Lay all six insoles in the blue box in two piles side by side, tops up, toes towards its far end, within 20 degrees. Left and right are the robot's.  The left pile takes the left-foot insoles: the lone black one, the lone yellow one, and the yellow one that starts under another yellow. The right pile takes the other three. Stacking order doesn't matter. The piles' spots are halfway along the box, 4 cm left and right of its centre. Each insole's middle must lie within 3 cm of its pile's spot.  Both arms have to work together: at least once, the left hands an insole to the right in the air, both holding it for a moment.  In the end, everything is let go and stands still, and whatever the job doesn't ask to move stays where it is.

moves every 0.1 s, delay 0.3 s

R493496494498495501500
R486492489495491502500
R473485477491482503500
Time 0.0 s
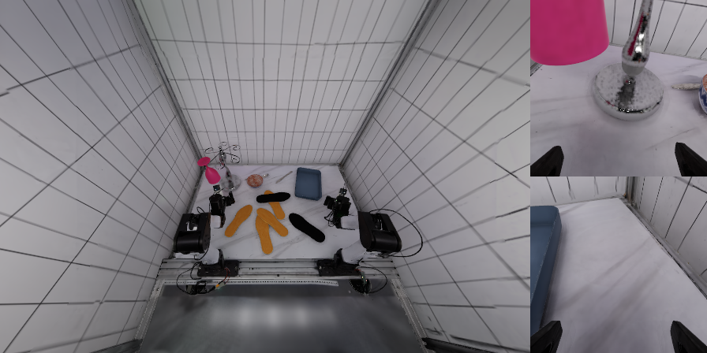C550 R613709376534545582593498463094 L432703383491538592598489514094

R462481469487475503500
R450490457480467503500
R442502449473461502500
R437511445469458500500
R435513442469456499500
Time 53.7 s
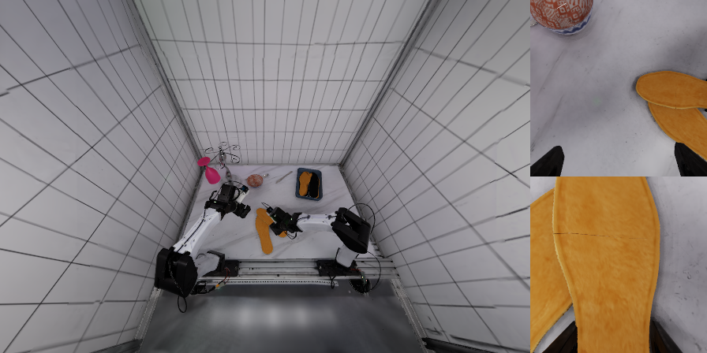C550 R513723339470590532574500568059 L467690353534582546581499441093

R510449516
R509457515502499502490
R505470508
R502476504501498502490
R499478504502498504490
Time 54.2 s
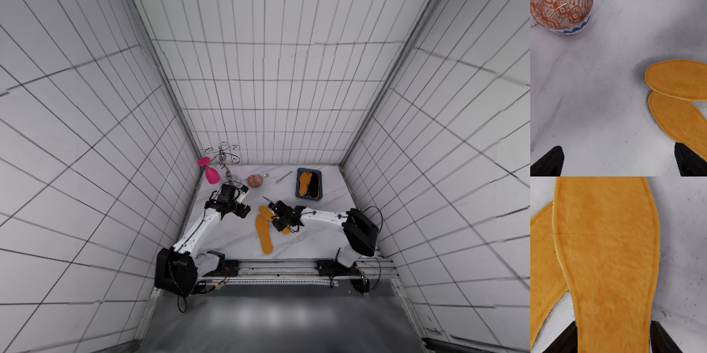C550 R517713340474592529574500567059 L467690353534582546581499441093

R497477506503499505490
R495476508504499505490
R495476508504500506490
R495478507504500505490
R497486505503500504490
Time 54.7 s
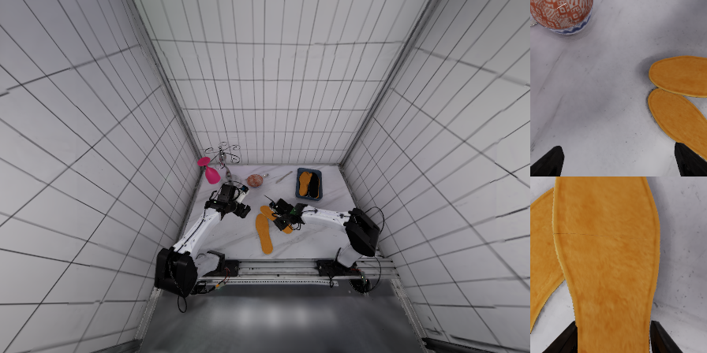C550 R519712339477594526573499568059 L467690353534582546581499441093

R499495502
hold
R500502500
hold
hold
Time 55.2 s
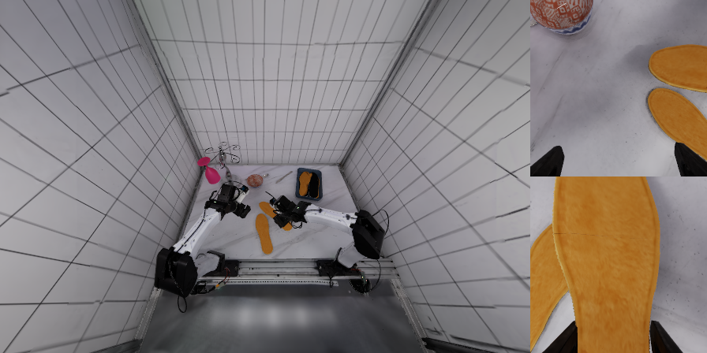C550 R518706341472591530573501568059 L467690353534582546581499441093

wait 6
R507499507500503499490
R515497514500506499490
R530493527500512499490
R541489536500517499490
R552487545501521499490
R556485550501523499490
R559486553502524499490
R560489554502525498490
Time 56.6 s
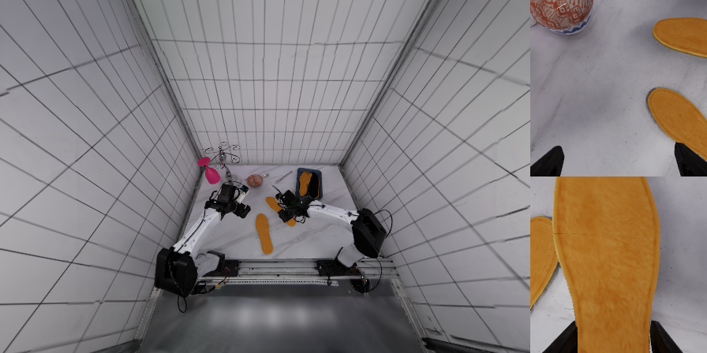C550 R528706351477592532582501557059 L467690353534582546581499441093

R560496553500525497490
R561502552498525495490
R562504552497526496490
R562502551498526496490
R562501551498527496490
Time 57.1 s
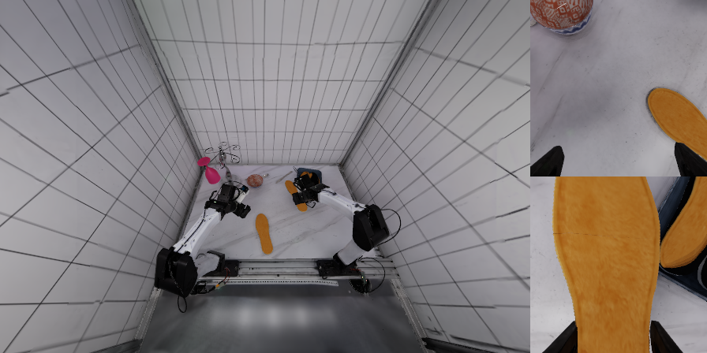C550 R552701374489590541597500526059 L467690353534582546581499441093

R561502549498527496490
R555508543497525497490
R550515536496522497490
R534527520496516497490
R521537509496510497490
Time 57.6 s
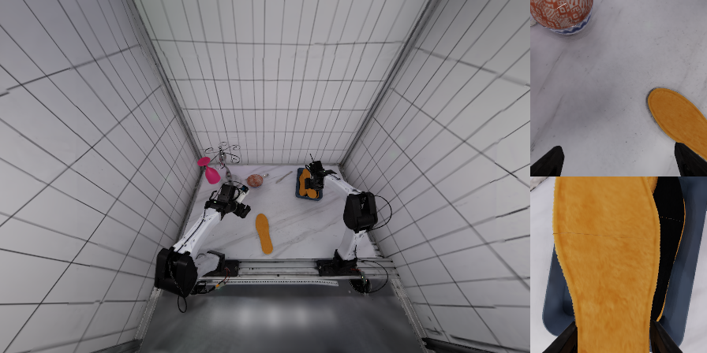C550 R576701397505590543600498492059 L467690353534582546581499441093

R510540500496506498490
R504541500498504498490
R503537501499503498490
R503532501500502498490
R503521503500502498514
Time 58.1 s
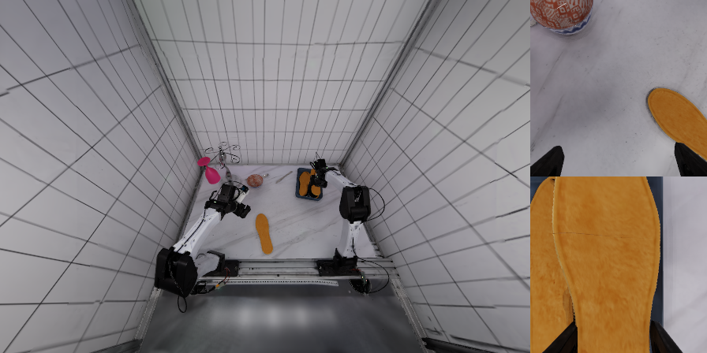C550 R587710404512592538597497476059 L467690353534582546581499441093

R503514502500502498511
R503510502500502498510
R504509500499502498500
R504510498498502498500
R504511497498502498500
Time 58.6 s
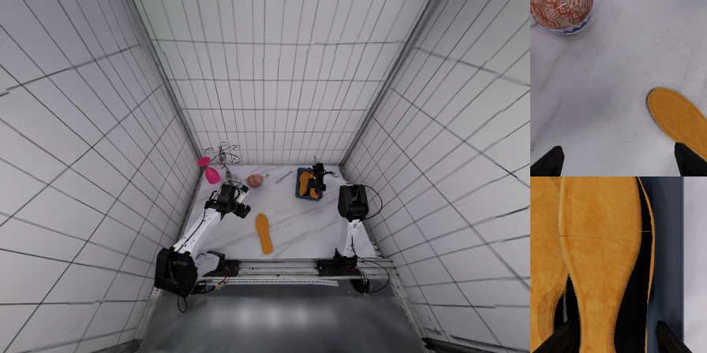C550 R587717405512591539597497476069 L467690353534582546581499441093

R503510497498502498500
R502507497
R502504498
hold
hold
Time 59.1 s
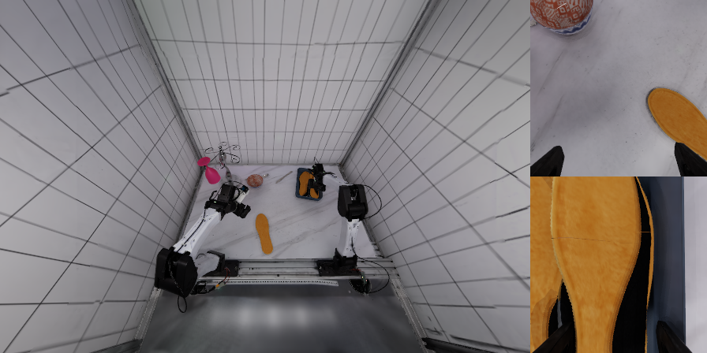C550 R588719405514591538597496475069 L467690353534582546581499441093

hold
R499491498
R498481498
R497466498
R496451498
R495444500
R494444498
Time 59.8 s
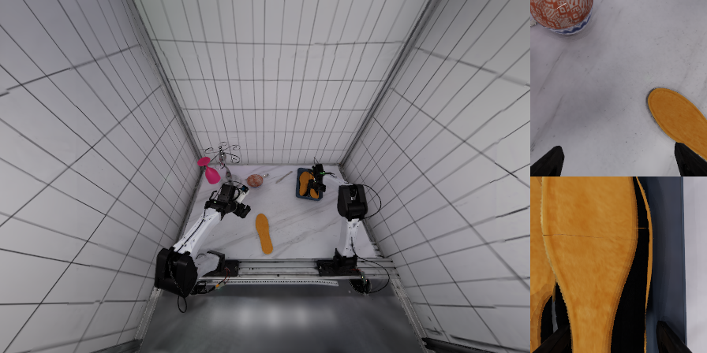C550 R588719404515592536596495474069 L467690353534582546581499441093

R486453489502497501500
R478462481502496501500
R462471467502493501500
R451479456502492502500
R441483448502490502506
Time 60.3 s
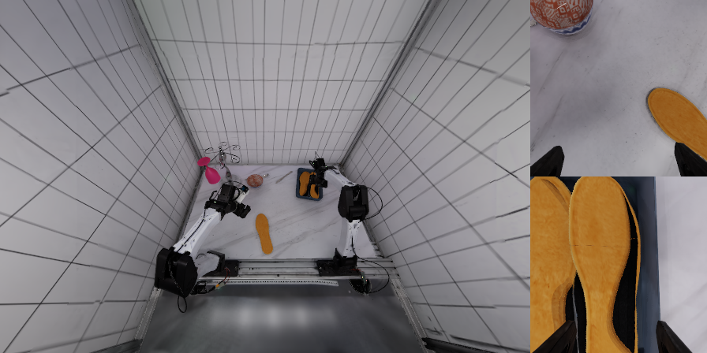C550 R587708404516592536596494474069 L467690353534582546581499441093

R437482449504490503506
R436481450506490504507
R436481450506491504500
R436483450506492504506
R436484450505493504500
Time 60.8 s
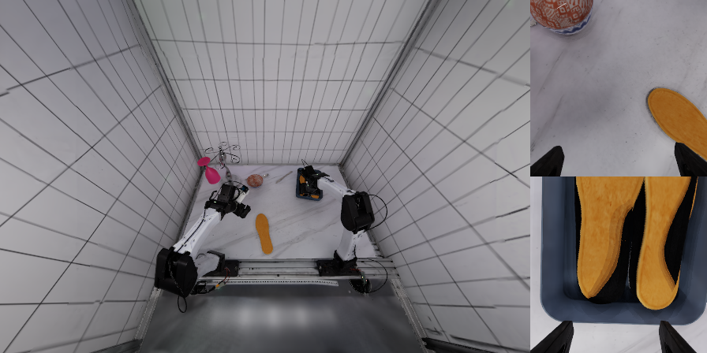C550 R566706384511593534599493488075 L467690353534582546581499441093

R438486447504493504505
R440487446504493504500
R443487444503494504505
R443488443502494504500
R444491444501494503505
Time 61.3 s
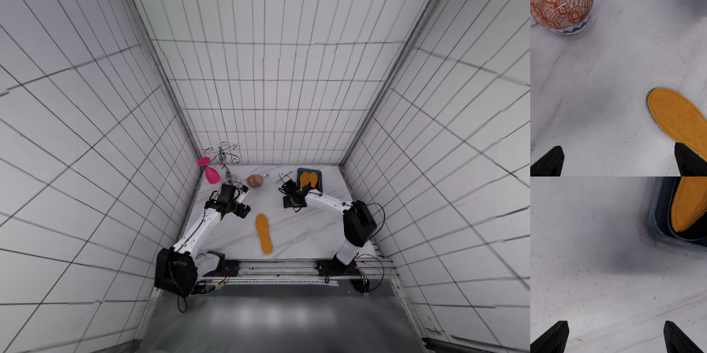C550 R538704363503592538600495505083 L467690353534582546581499441093

R443493445501494503500
R445503451501495503500
R450513455501496502500
R461519465501497501500
R465518474501498502500
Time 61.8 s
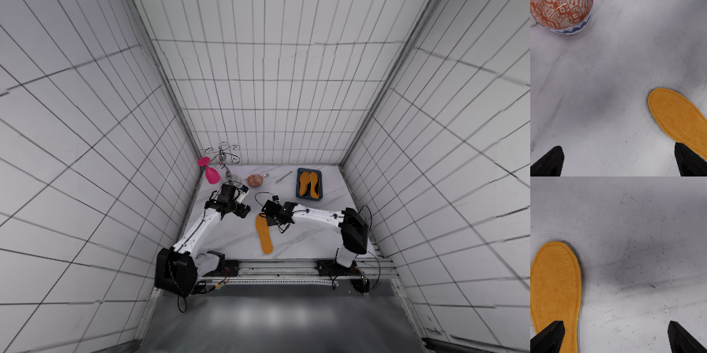C550 R513704339494592540598498520089 L467690353534582546581499441093

R472511484502499504500
R476504490502500505500
R482497495502500505500
R487493499502500504500
R491491500502500503500
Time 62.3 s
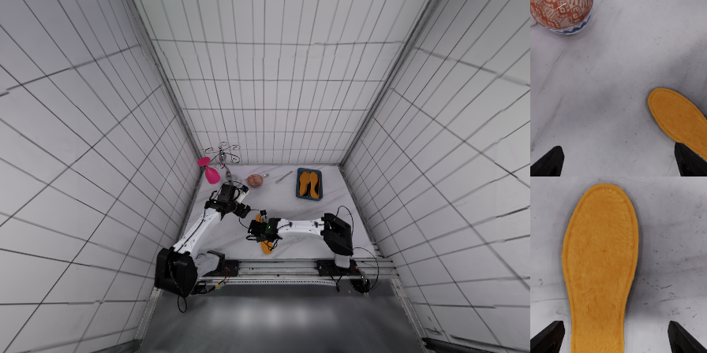C550 R500715325494592538597496526089 L467690353534582546581499441093

R492491500
R493491500
R493491500
R494493499
R498496499
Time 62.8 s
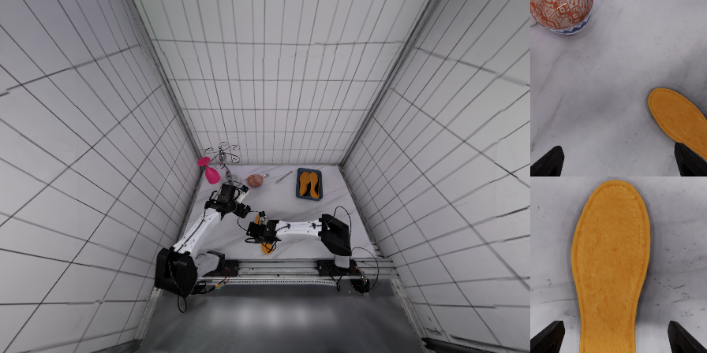C550 R498716324492592539597498525089 L467690353534582546581499441093

hold
R502500500
R502500500
hold
hold
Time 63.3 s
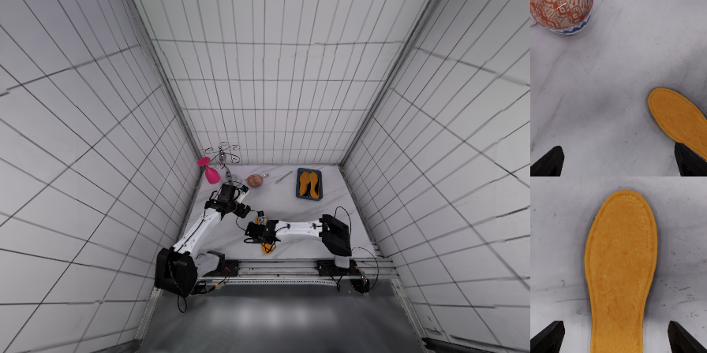C550 R496714324490591540597500526089 L467690353534582546581499441093

hold
hold
hold
R499507499
R498515499500501500500
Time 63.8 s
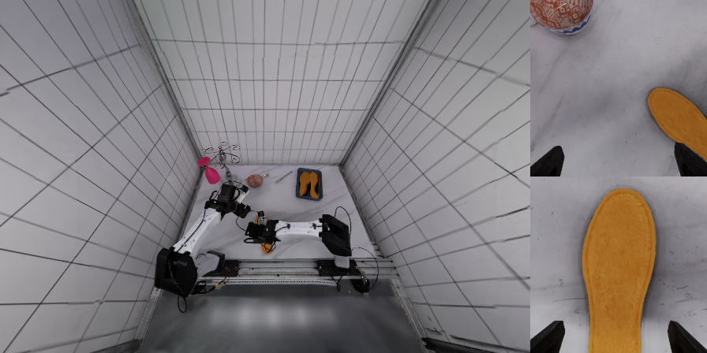C550 R496714324491591540597499526089 L467690353534582546581499441093

R498522499
R498528498
R500527498
R500523498
R500518499
R500516499
R501516499
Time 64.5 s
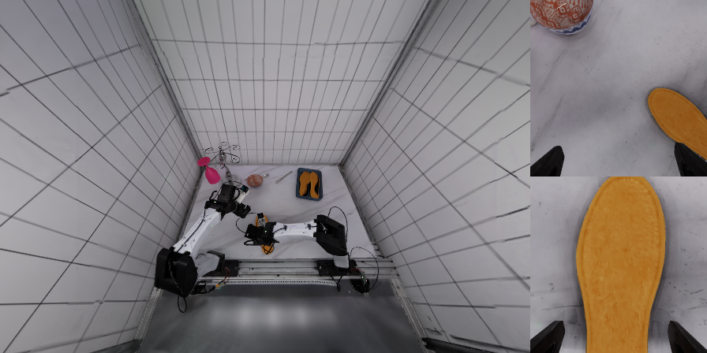C550 R496720324492591540597498525089 L467690353534582546581499441093

R502516498
R502514498
R503511498
R503510498
R504510498
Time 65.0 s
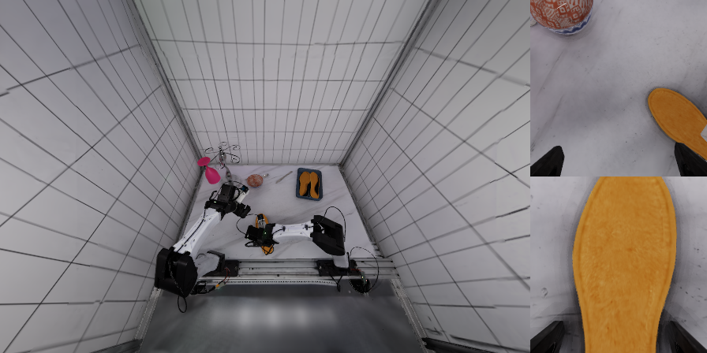C550 R495723324490591540597499525089 L467690353534582546581499441093

R505510498499500499484
R504510498499500499484
R506510498499500498460
R506509497498500498460
R506509496498500497460
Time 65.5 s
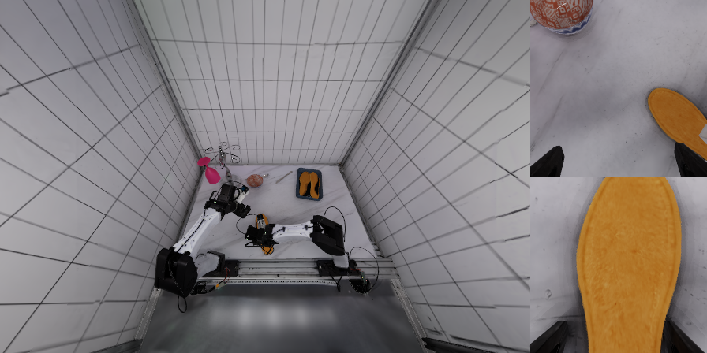C550 R494724324489591541597501525079 L467690353534582546581499441093

R506509496497500497460
R506501496497500497460
R506493496497500497490
R507477498497500498490
R508462500498500498490
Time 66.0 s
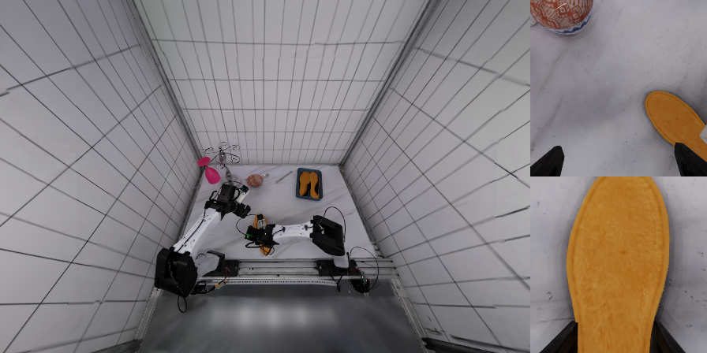C550 R494724325489590542597501525062 L467690353534582546581499441093

R512451505
R512441512
R507441514500500504490
R504447515501500505490
R501461510501499505490
R499471505501498504490
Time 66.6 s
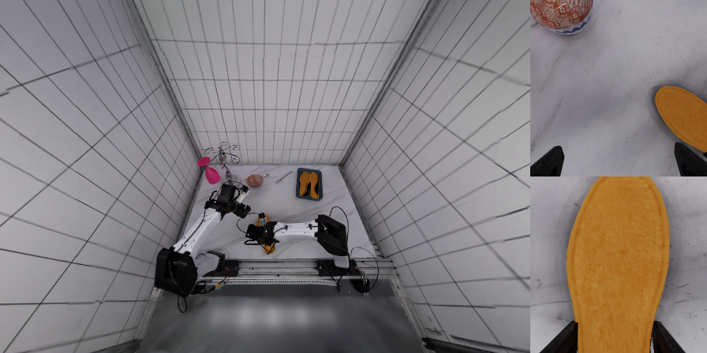C550 R499717324495592539597495524062 L467690353534582546581499441093

R496474504501498505490
R495474505501499506490
R493474505501499506490
R493474505501499506490
R493476505502499506490
